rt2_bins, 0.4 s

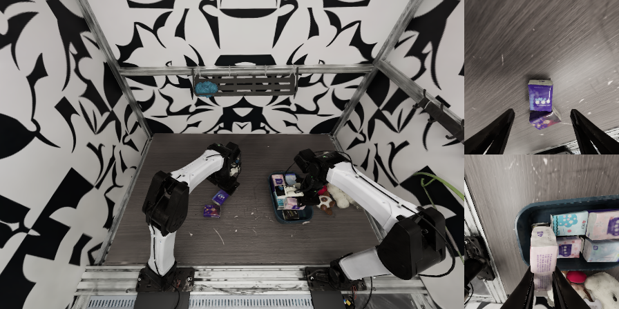R 243 -200 132, -5 8 -100, 100 -1 -5, 20. L 332 103 82, 0 -1 -100, -61 -79 0, 80. Camera -54 65 801, 63 0 -78, 0 -100 0

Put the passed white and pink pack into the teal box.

0 126 124 119 116 116 141 231 127 128 128 129 128 128 17
